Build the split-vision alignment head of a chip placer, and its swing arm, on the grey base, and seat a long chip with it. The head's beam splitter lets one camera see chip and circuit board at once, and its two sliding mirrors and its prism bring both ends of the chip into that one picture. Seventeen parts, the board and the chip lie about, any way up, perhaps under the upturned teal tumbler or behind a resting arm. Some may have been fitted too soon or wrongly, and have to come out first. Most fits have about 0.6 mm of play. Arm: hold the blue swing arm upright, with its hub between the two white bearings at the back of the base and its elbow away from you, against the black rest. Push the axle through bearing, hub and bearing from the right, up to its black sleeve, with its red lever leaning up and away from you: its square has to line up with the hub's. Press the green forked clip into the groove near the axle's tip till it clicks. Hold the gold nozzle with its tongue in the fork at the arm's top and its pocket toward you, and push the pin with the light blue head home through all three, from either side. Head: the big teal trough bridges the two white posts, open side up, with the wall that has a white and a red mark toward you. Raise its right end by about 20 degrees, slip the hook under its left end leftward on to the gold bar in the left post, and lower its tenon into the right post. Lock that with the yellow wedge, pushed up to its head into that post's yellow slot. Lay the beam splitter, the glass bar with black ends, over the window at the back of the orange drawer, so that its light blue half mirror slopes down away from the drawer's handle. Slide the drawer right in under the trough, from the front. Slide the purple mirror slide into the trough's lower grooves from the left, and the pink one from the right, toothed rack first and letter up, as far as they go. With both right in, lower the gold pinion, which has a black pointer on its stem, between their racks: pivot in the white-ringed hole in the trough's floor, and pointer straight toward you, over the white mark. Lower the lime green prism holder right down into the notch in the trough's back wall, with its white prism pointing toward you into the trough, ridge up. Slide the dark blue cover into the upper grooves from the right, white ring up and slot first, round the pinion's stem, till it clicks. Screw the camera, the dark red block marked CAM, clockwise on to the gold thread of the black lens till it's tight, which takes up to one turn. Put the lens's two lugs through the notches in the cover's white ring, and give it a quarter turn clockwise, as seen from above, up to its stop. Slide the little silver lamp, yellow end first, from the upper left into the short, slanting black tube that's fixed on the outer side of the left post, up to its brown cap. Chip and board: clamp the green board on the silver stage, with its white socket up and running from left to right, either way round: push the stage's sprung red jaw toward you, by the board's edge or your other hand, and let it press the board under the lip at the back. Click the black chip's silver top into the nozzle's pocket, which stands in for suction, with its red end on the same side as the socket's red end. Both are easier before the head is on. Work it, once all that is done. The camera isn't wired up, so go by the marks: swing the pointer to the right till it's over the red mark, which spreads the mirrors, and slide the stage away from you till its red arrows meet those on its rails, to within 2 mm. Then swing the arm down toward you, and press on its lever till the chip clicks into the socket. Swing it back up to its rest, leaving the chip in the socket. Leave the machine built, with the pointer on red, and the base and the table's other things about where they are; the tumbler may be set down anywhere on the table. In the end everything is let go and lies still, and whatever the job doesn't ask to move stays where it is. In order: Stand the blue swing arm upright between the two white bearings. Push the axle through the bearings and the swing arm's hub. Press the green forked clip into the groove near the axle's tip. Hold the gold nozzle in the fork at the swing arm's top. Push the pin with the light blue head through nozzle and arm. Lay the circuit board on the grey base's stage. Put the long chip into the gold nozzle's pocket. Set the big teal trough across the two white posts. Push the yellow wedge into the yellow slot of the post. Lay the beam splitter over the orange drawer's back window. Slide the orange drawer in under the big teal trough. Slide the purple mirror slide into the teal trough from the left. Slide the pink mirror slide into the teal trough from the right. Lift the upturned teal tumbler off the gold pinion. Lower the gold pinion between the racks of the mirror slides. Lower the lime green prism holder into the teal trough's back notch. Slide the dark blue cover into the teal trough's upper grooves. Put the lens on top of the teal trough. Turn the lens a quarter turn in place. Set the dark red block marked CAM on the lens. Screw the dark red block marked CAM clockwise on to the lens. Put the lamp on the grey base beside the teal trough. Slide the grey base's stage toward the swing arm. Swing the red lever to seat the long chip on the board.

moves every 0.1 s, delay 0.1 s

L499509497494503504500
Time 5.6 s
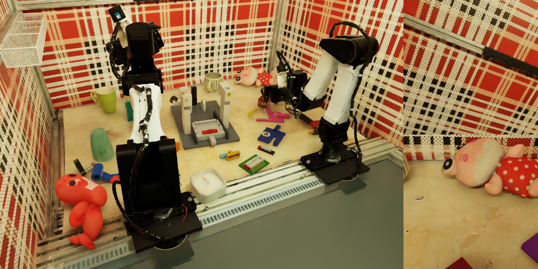C535 R578635527475523594596497527092 L451554451467479592590464524092

L498519493488507509500
L499527490483510513494
L505532491480514515494
L512537495478518515494
L514540496477519515500
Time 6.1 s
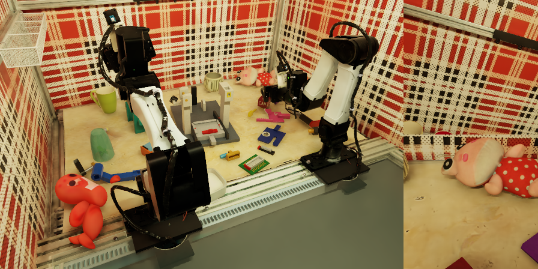C535 R578635527475523594596497527092 L447561447473490596595480525086

L515538494477520515500
L516536492478521515500
L516532491479521516495
L516528491480521516495
L515527491480520517494
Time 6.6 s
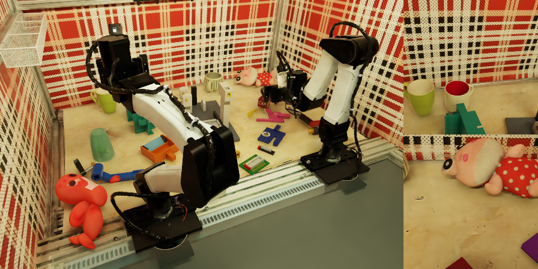C535 R578635527475523594596497527092 L446575444486513598599499514082

L513528489481520516500
L512529488481519516495
L511530487481518516500
L511530487481519516500
L510529486481518516500
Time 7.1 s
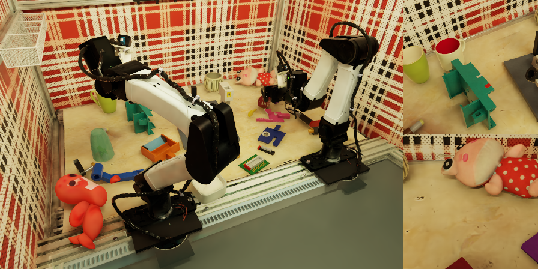C535 R578635527475523594596497527092 L447588440500539592598520492075

L509529485481518516495
L510529485481518516495
L507529484481516517494
L504529484480515517500
L503529484480515517500
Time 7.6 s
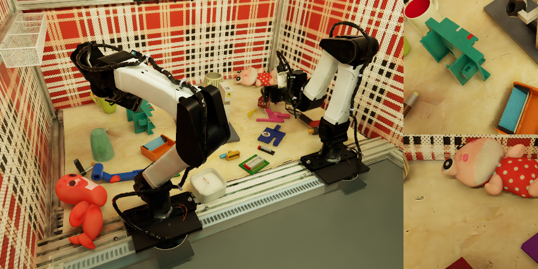C535 R578635527475523594596497527092 L448600436507561579589532468068

L502528484480515517500
L501528483480514517495
L500528483480514516495
L499528483480513516494
L498530482479513515500
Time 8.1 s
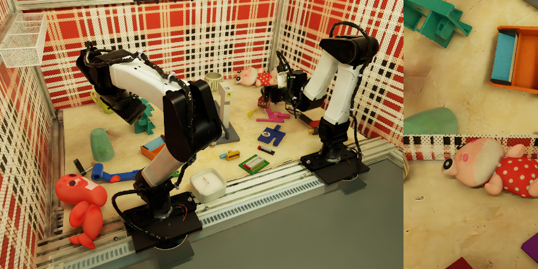C535 R578635527475523594596497527092 L448610432504579562574539445062

L498533482479513515500
L498535481478512514500
L498535480477512514495
L497534481478511514495
L496533481478511515500
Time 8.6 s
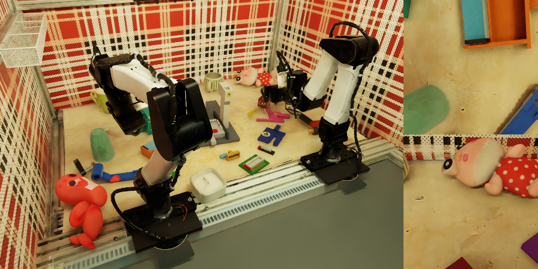C535 R578635527475523594596497527092 L447621428498591542558536427057

L495532481479511515500
L493530482479511516500
L492530482479511516500
L493530482479511516500
L492529482479510516500
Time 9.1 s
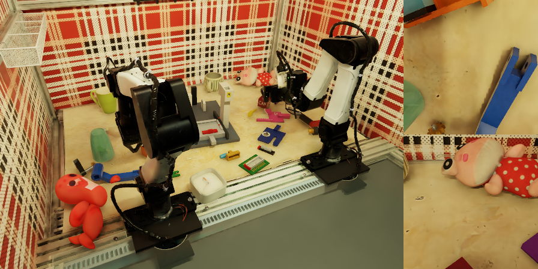C535 R578635527475523594596497527092 L446633422485597519539524411056

L492526483481510515500
L492522485483508514500
L493518487485507512500
L495511490490504508500
L495510490491503507500
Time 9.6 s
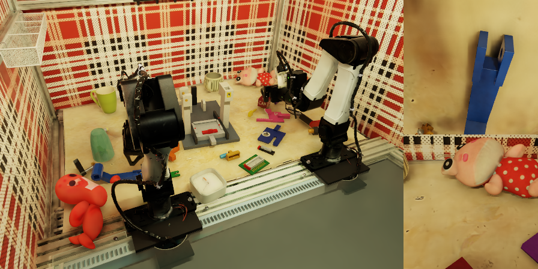C535 R578635527475523594596497527092 L445643418470595503524510403056

L496509490492503506500
L498511489491504505500
L499511489490504505500
L499510489490504505500
L499510489490504505500
